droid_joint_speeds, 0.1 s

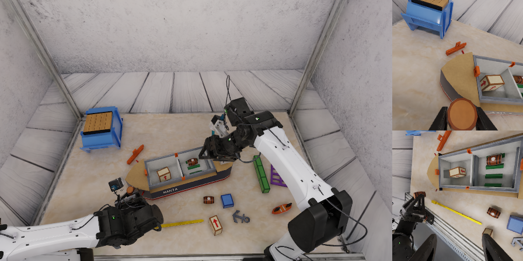R joints 23 89 94 -72 -30 17, 282 -96 259, 12 60 -79, 23 -79 -56, 58. L joints -69 65 36 -41 -61 -81, 214 168 145, 88 16 -45, 28 -93 22, 30. Camera -136 -49 865, 66 -1 -75, -2 -100 -1

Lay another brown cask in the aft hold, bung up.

[0.23, 0.43, 0.46, -0.10, -0.38, -0.02, 0.38, -0.11, 0.11, -0.03, 0.39, -0.02, 0.09, 0.80]
